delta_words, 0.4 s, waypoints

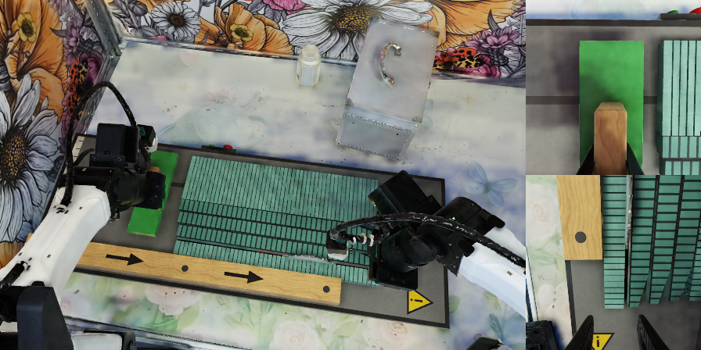R 179 763 202, -24 97 4, 16 0 99, 37. L -236 797 368, 8 91 41, 99 -1 -16, 20. Camera 896, -2 89 45, 100 2 0

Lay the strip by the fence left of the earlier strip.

R right 0 tipaway 0 L right 4 down 3 tipaway 1 close 20
